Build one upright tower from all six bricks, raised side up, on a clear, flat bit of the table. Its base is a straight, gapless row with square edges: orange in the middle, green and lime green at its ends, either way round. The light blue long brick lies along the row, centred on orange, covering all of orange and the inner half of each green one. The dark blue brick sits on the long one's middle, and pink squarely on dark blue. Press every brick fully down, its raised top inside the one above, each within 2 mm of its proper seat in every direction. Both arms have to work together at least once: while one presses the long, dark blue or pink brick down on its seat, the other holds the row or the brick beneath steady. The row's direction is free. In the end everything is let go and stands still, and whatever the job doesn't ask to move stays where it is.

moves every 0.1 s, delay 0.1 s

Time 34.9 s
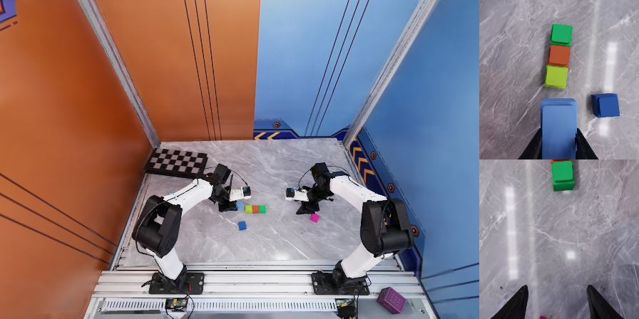C550 R560706351455590501505501600061 L495705353547588503509499400031

R501492489500496503500 L526501501499512501490
R500492491500498503500 L521504499499507501490
R499492492500498503500 L519504499500505500490
R499492492500499503500 L519505500500503500490
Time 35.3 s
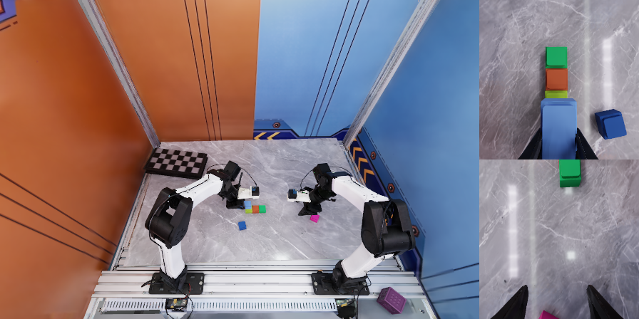C550 R561706350455589500502501600061 L501707354547588498501498400031

R500493493 L518505502
R500496495 L515501504
R500499498 L514500505
L514499505
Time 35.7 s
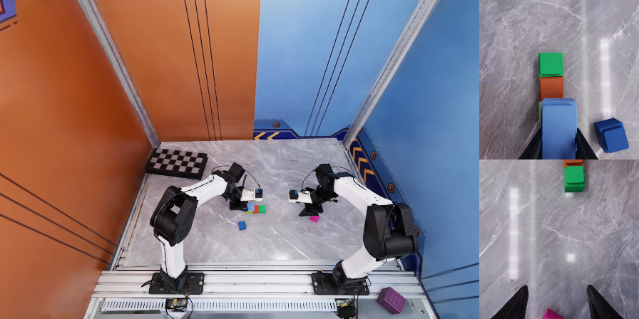C550 R561704348453588500501501600061 L504709353546589496499496400031

L516501505
L515502504
L514501504
L512500504
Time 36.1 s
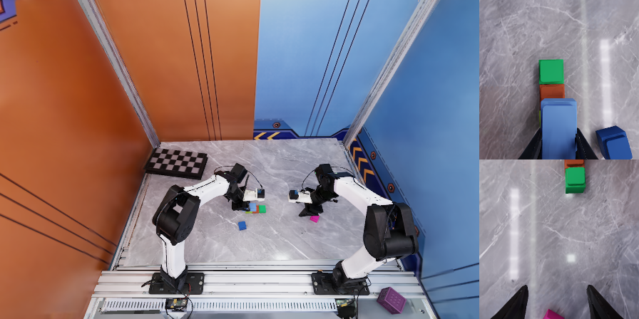C550 R560704348453588499501501600061 L506710353546588496499496400031

L510499505
L508498505
L507498504
L507498504
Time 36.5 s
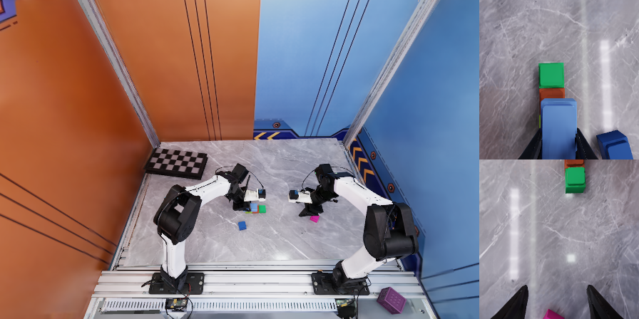C550 R560704348453588499501501600061 L507711353547588496499496400031

L507498504
L506498504
L502500503
L500501502
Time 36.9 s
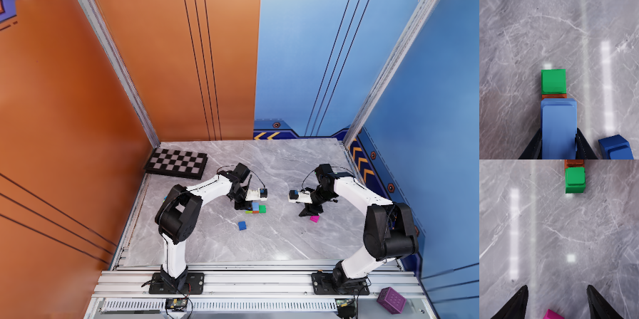C550 R560704348453588499501501600061 L509710354547588497498497400031

L499501501
hold
hold
hold
